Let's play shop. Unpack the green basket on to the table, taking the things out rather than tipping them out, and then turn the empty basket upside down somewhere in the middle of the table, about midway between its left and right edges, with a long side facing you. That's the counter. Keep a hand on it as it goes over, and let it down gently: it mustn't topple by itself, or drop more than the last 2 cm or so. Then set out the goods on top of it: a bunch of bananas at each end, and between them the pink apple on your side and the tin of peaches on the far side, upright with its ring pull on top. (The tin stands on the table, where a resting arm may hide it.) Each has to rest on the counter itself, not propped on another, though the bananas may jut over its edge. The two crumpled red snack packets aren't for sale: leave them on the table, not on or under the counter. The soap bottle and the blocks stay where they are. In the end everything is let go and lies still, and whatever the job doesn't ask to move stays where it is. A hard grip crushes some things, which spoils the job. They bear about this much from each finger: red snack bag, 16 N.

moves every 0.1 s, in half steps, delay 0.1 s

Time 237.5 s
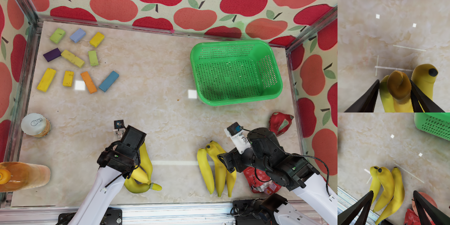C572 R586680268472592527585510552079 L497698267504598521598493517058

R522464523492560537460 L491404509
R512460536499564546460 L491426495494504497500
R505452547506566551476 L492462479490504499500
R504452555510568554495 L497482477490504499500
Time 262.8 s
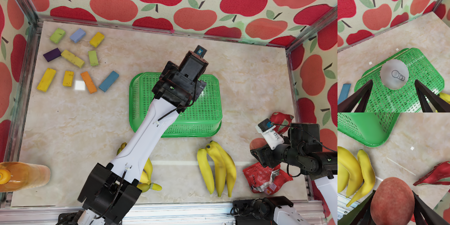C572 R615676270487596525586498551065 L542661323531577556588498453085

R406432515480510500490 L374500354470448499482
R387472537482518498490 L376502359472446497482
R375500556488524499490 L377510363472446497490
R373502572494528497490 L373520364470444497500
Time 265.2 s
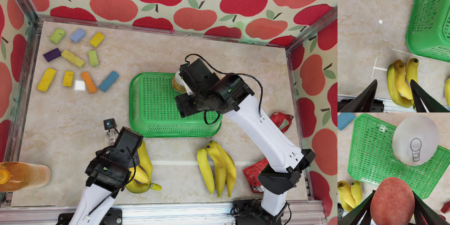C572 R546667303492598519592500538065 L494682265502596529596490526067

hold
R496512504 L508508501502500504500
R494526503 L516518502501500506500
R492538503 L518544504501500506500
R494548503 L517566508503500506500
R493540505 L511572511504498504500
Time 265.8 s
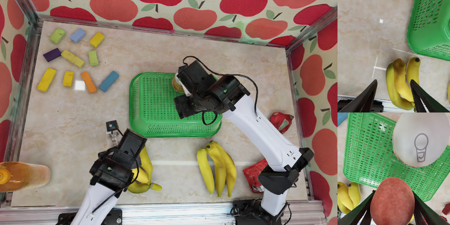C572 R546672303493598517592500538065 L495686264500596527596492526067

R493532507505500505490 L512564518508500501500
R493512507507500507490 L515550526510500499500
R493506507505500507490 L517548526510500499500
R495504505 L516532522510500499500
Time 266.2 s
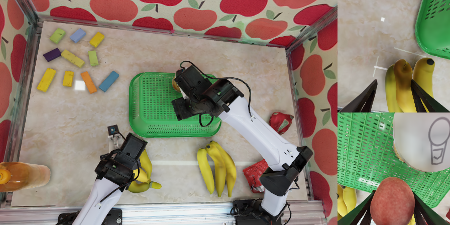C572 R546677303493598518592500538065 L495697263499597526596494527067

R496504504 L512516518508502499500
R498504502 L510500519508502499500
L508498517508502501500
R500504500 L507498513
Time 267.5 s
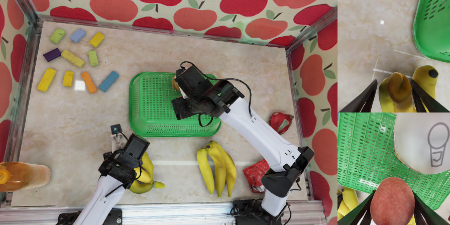C572 R545677303491598520592500538065 L497701266499595530596493526067

R500502498500500498513 L502498500500500500460
R500502500500500498512 L500498500500500500460
L500498502500500498460
R498496502 L500498502500500498460
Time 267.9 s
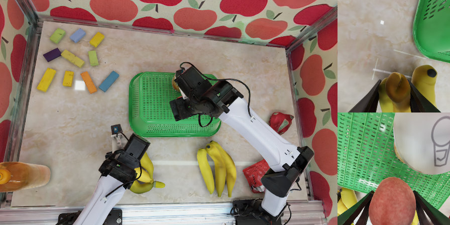C572 R545678303492598519592500538076 L497701266498595530596493526050

R498496502 L500498502500500498460
R500442500505500505500 L498444500
R502388498509500509500 L494388499500504498490
R539388462509494509500 L490340501500506498490
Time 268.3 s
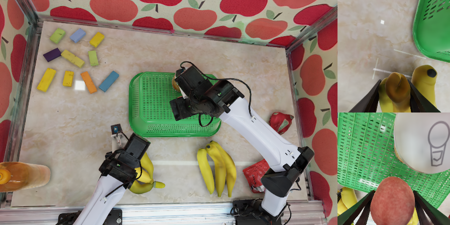C572 R545674304490597521592501538076 L497697266498595530596493526050

R582420421503490506500 L483328492498508500490
R623470381494486499500 L485362506487512505490
R620474385500482504500 L495394526481518508490
R608488400505480509512 L514446572481522508490
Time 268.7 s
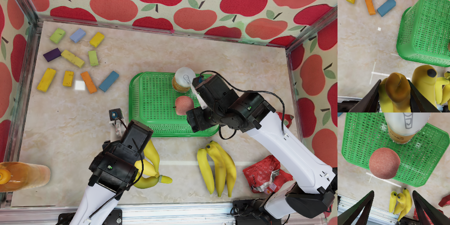C572 R558665290490598519591502541076 L498668273502593537597488523050

R602506405505478511512 L532486602483528506490
R593542410503476510506 L542510622486530502490
R586566417505476511500 L548510637492530499490
R568584431507476511500 L548504644498526496490
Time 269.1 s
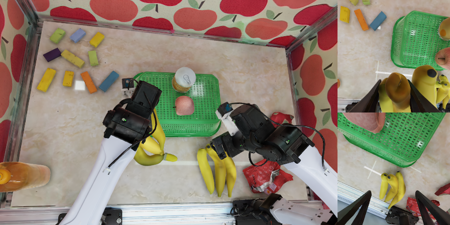C572 R577669272486598516588504548088 L504664292502595530599493514050

R555590444509476513500 L545502648500524496490
R530566469511480513500 L536508641498518498490
R514544486511482513500 L529516634496514498490
R496514502511486511500 L515518592494512499490
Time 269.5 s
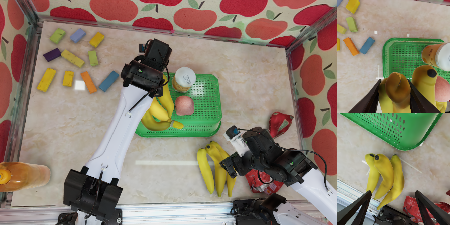C572 R589684261483598513584507554088 L512664319506594532600492505050

R491502507509490509500 L505516557492508499490
R491494505507492507500 L496512514490506499490
R496496502505494507500 L496506498492506499490
R498496500504496504500 L493508489492504499490
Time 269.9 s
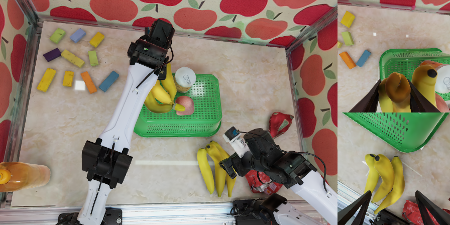C572 R589685261480597515582508557088 L514666330507595532600492502050

R498496498504496504500 L495506493494504499490
L496506498
L496504500
L496506502
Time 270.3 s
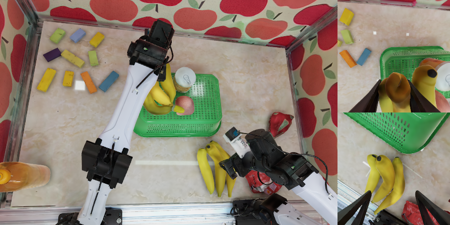C572 R588685261478596517581509558088 L514666329507595530600493501050

L496506502
L498506500
L502506500
hold
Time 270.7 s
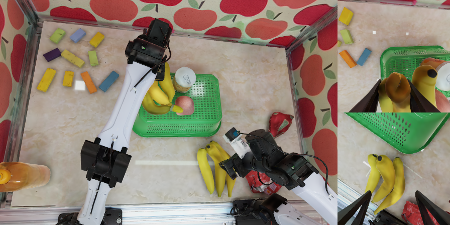C572 R588685261477596516580509559088 L513666329507595529600492500050

hold
hold
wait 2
R498540500504502498500 L506512501500512498490
R494578499510504499500 L510528501498524496490
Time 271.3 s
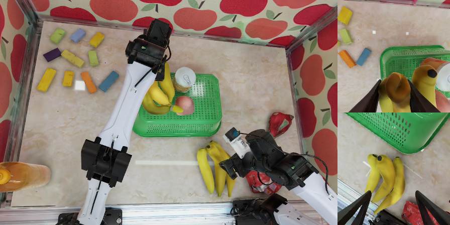C572 R588685261477596517580509559088 L513667329508595529600492500050

R494598501508504497500 L510544501498522498490
R488586513512504501500 L504550500500514498490
R483552528514504504500 L502536504504508498490
R483534528514504504500 L501516508506504497490
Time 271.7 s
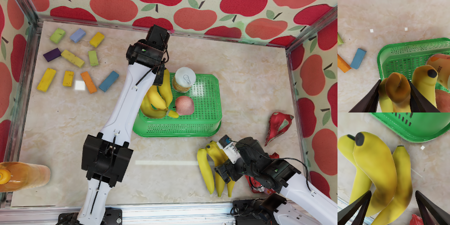C572 R590701258479597515580508559088 L514676328511597523599491492050

R485512524512504503500 L501496508508502497490
R490504519508504503500 L501498508508502499490
R495502511504504500500 L499496506508500499490
R499502508 L499498506506500499490
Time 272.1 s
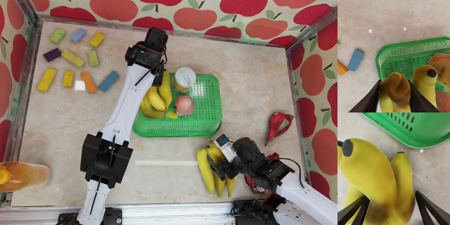C572 R588704260477595520580507559088 L515677328512596524599490490050

R502504504 L499498506506500501490
R502504502 L497498506
L497498506
L499498506
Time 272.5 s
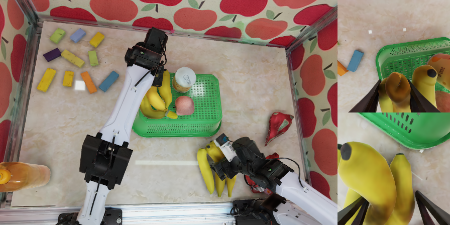C572 R588704261477595520581507558088 L515677328513596525599490490050

L500498504
hold
hold
hold
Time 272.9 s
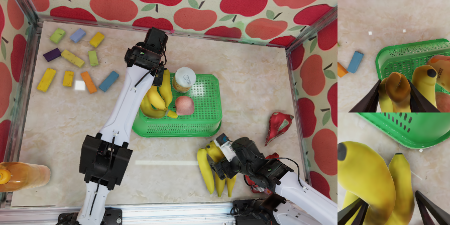C572 R588704261478595520581506558088 L515676329513595527599489490050

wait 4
L496500498
R500498502502500500460 L494500497500500500514
R500498502502500500460 L492500499500500500508
R500444502500502500460 L492500497500500500507
R500392502500504500460 L496494500
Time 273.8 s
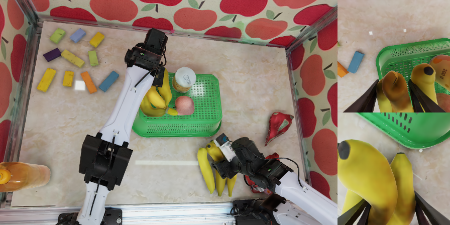C572 R588704261479596520581506558073 L514677329512596527599491489058

R498342502502506502460 L497472508
R503328494500508500460 L494450517
R517356506491514493490 L493426525509500493500
R525382525483520490490 L489428523511500491500
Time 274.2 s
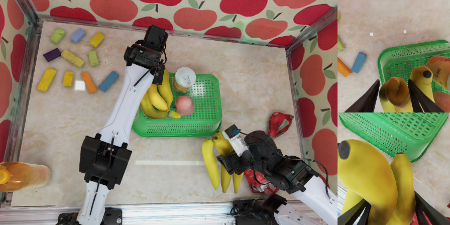C572 R584678266474592528582506556073 L514672331512594530599491489057

R528434572481528488490 L489458507505500493500
R526474608483532490490 L494470503503500494500
R519502629485532492490 L500480500503500494500
R510504640490532497490 L504480500503502494500
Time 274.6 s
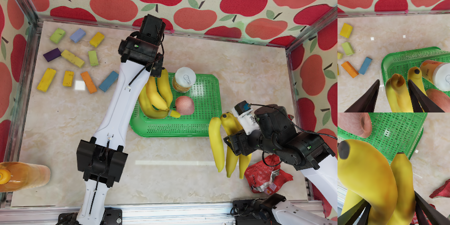C572 R585667281481595525590506544073 L512665334513593535599490489057

R495498648498528500490 L504484500501502494500
R486496651500524502490 L504484500501502494500
R477502642500518502490 L504484500501500494500
R477508632498514500490 L504486500501500494500
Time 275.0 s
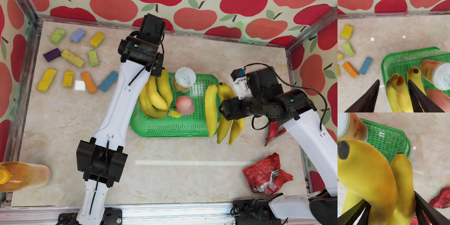C572 R583668307485596525595506531073 L512664334513592536599491489057

R483508591496508500490 L502492498
R491504559496506498490 L502498498
R506500519494504497490
R512496503496504498490
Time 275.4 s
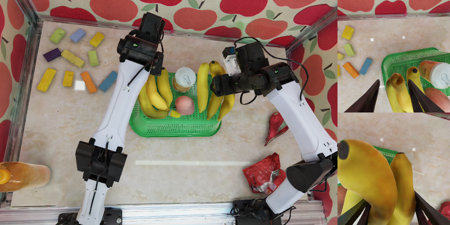C572 R577670323486595527596506528073 L512663335514592537599490489057

R513498495496504500490
R512500497
R512500497
R512500497
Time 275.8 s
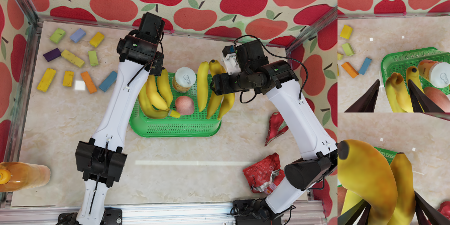C572 R578670324486595526596506527073 L512663334515592536599489488057

R510500497
R506498497
hold
hold
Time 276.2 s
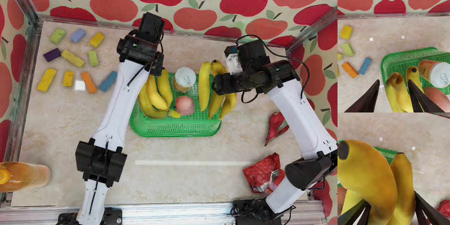C572 R579670323487596525596506526073 L512663334515592536599489488057

hold
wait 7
R496514502500498500490 L453478472
R494528501498496502490 L408456445
R494544501 L370454410
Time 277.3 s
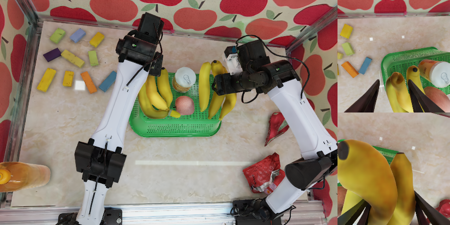C572 R579671323487596525596506526073 L510663332514593535599488490057

R494556501 L357448395506502499500
R494548503 L374466391508508499500
R491532509 L391482397506512499500
R491514511505496505490 L424498427504514498500
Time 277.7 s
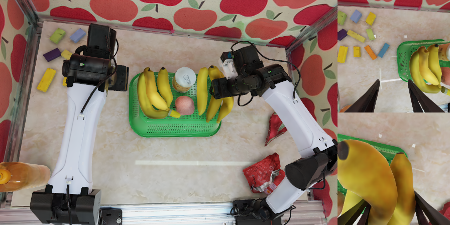C572 R580678322488597522596506526073 L485655315513592536599488495057

R491508509504496504490 L450506448502514500500
R493508505 L483510474500516500500
R496508504 L502512486500514498500
R496508502 L509510493500512498500
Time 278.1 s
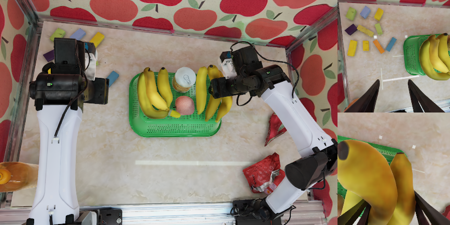C572 R579678323487596523596506526073 L475654307513592537599488493057

R496508502 L507510493498508498500
R496508502 L505508493500506498500
R496506500 L505508493
R498504500 L503506494
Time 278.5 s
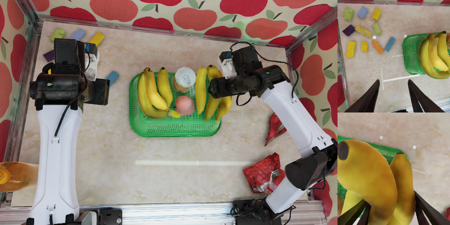C572 R579679323486596524596507527073 L476655307515592537599488490057

R500504500
hold
hold
hold
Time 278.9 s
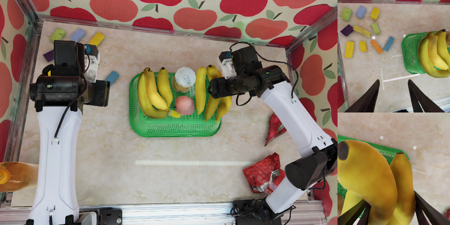C572 R579679323486596524596508528073 L476655307516591537599487489057

hold
hold
R502502500500502498514
R504502500500502498511
R504502500500502498509
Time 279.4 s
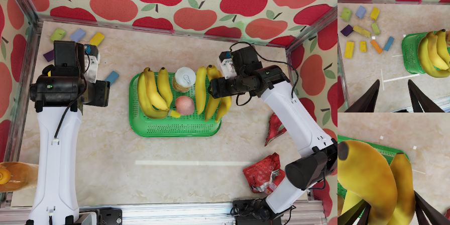C572 R579679323486596524596508528078 L476655306516591537599487489057

R504502500
R506480501
R508458501
R510420501
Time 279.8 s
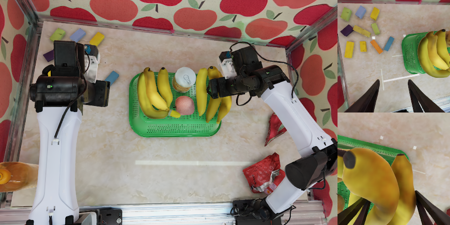C572 R579678323486596524596508528083 L476655306516591537599487489057

R510392501
R513412495
R514448484489500495500
R515494474483498492500
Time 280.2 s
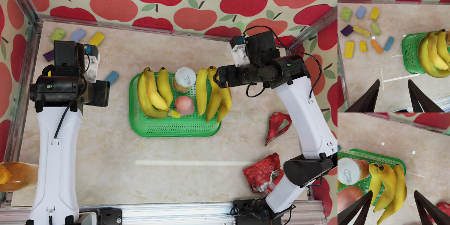C572 R579660327483593531596508527083 L476655306516591537599487489057

R511516475483498492500
R509518479487498494500
R505512489490500497500
R503510492494500497500
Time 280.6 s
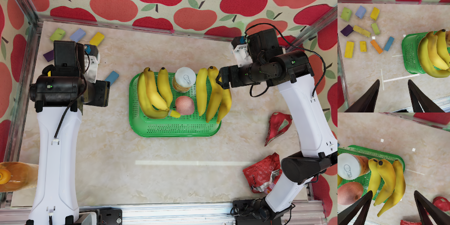C572 R580660325485595527596507527083 L476655306516591537599487489057

R503508494494500497500
R502506496
R500504498
hold
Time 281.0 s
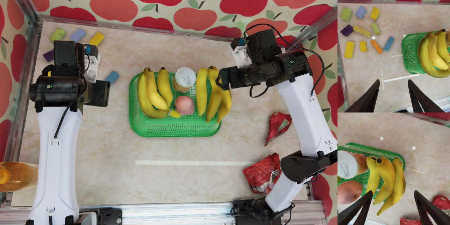C572 R580661324486596524596507527083 L476655306516591537599487489057

R500496502
R500494502
hold
hold
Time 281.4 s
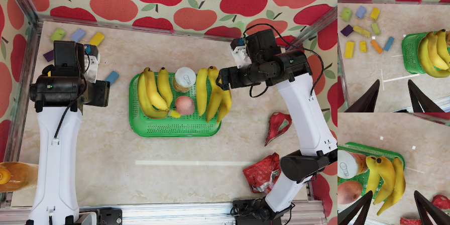C572 R580661324486596524596507527083 L476655306516591537599487489057

hold
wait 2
R541484479
R584468455
R617466427
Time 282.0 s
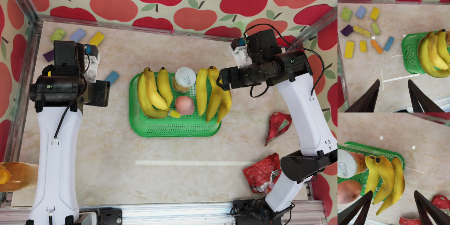C572 R583662323487597522596507527083 L476655306516591537599487489057

R625452416508498503500
R606456416511494505500
R587468426511492505500
R558484448509490505500
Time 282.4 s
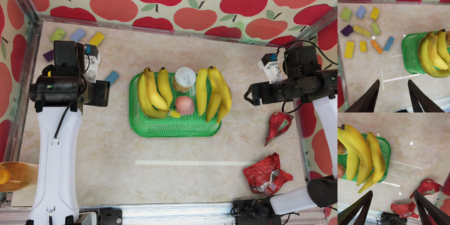C572 R605656309489597521597506523083 L476655306516591537599487489057

R534494464505490505500
R512496483505492505500
R499496492505494505500
R493494495505494505500
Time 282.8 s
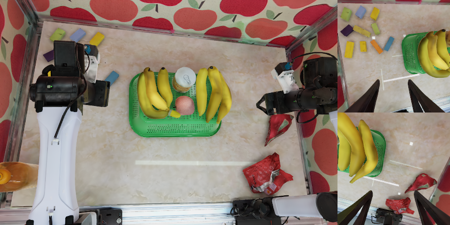C572 R612656304488597522597506525083 L476655306516591537599487489057

R491492495505496505500
R493492495505498505500
R493494495505498505500
R495494495505498505500
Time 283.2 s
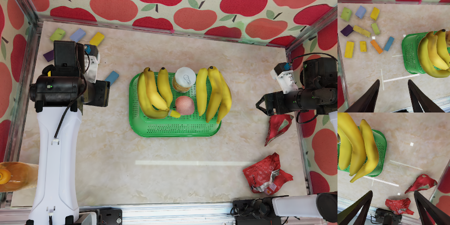C572 R612656304487597522596507526083 L476655306516591537599487489057

R496494498
hold
hold
hold
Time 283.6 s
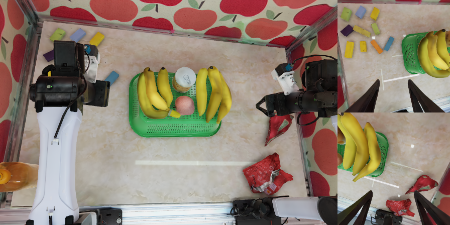C572 R611655303485596524596508528083 L476655306516591537599487489057

hold
hold
hold
hold
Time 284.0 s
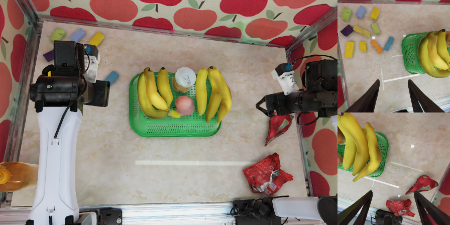C572 R611655303485596524596508527083 L476655306516591537599487489057

hold
hold
hold
hold
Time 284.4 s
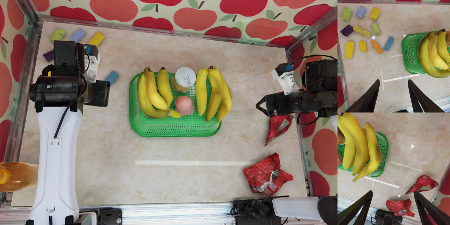C572 R611655303485596524596508527083 L476655306516591537599487489057

hold
hold
hold
hold
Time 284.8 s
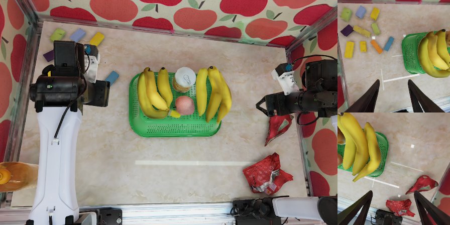C572 R611655303485596524596508527083 L476655306516591537599487489057

done
